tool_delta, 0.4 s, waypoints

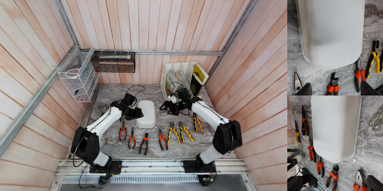R 165 732 454, -66 73 16, 74 67 2, 85. L -30 752 415, 47 86 21, 88 -47 -3, 63. Camera 892, 1 78 63, 100 -1 0

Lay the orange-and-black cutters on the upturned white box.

R482580375439527483501 L379514515539499525510
